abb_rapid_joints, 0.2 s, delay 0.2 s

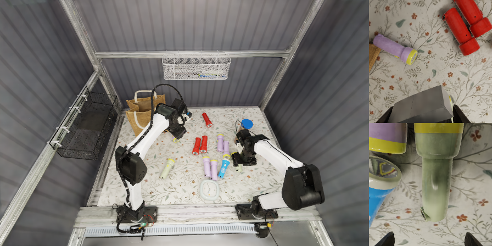R joints 10 82 54 -63 0 8, 223 -262 82, -2 0 -100, 5 -100 0, 66. L joints -31 110 112 -75 -1 16, 367 93 208, 25 -13 -96, -72 -69 -10, 56. Camera -120 57 903, 62 -1 -78, -2 -100 -1
T_ROB_R: MoveAbsJ [9.8,82.3,54.5,-62.5,0.5,8.2], vmax, fine, tool0;
T_ROB_R: g_MoveTo 65.8;
T_ROB_L: MoveAbsJ [-30.5,110.0,111.8,-75.2,-1.2,16.5], vmax, fine, tool0;
T_ROB_L: g_MoveTo 56.3;

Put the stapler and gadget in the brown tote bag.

T_ROB_R: g_MoveTo 64.9;
T_ROB_L: MoveAbsJ [-20.6,109.9,125.9,-73.3,-2.6,10.1], vmax, fine, tool0;
T_ROB_L: g_MoveTo 14.8;
